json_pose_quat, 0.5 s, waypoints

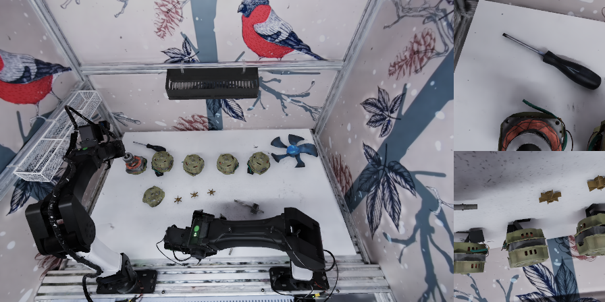R 181 3 161, 76 -8 -64, 21 97 13, 64. L 459 398 213, 72 7 -69, 17 -98 8, 8. Camera -121 -56 880, 64 0 -77, -2 -100 -1
{"right": {"position": [0.181, 0.003, 0.161], "rotation": [0.423, 0.122, 0.898, 0.014], "gripper": 0.064}, "left": {"position": [0.459, 0.398, 0.213], "rotation": [0.002, 0.915, 0.091, 0.394], "gripper": 0.008}}

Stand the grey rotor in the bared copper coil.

{"right": {"position": [0.181, 0.004, 0.161]}, "left": {"position": [0.460, 0.394, 0.196], "rotation": [0.001, 0.914, 0.090, 0.395], "gripper": 0.000}}
